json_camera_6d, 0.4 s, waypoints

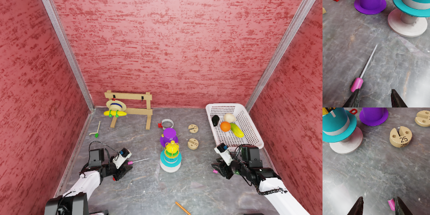R 272 275 797, -53 11 84, 74 -43 52, 36. L -171 298 839, 62 9 78, 62 55 -56, 36. Camera 888, 2 -69 -72
{"right": {"position": [0.272, 0.275, 0.797], "rotation": [-0.421, -0.894, -0.151, 0.739, -0.435, 0.515], "gripper": 0.036}, "left": {"position": [-0.171, 0.298, 0.839], "rotation": [0.480, -0.830, -0.285, 0.621, 0.551, -0.557], "gripper": 0.036}}

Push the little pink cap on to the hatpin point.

{"right": {"position": [0.321, 0.314, 0.819], "rotation": [-0.415, -0.818, -0.399, 0.556, -0.575, 0.600], "gripper": 0.036}, "left": {"position": [-0.202, 0.287, 0.852], "rotation": [0.519, -0.725, -0.453, 0.367, 0.667, -0.648], "gripper": 0.036}}
